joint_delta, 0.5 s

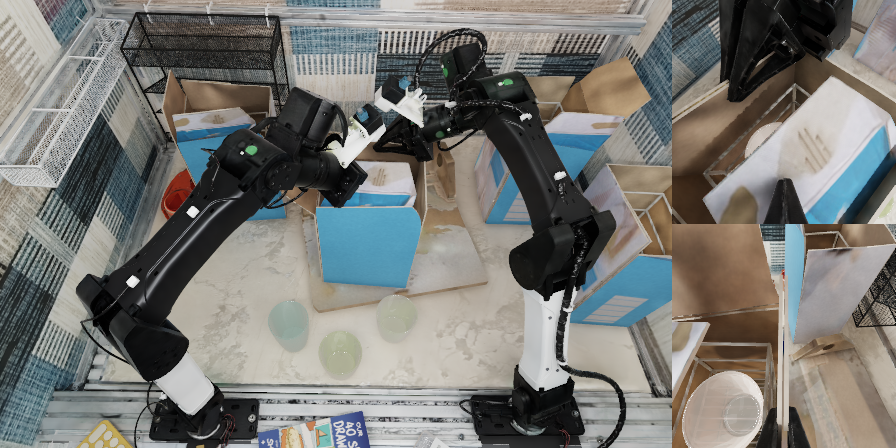R joints 18 120 136 -72 -51 -50, 411 -38 313, 9 85 -52, 99 -11 0, 6. L joints -40 94 109 -58 8 11, 321 10 327, 45 -57 -69, -80 -60 -3, 0. Camera -138 40 861, 56 1 -83, -1 -100 -2

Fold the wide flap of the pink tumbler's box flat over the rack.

R500500500501500501494 L512500408581528564500
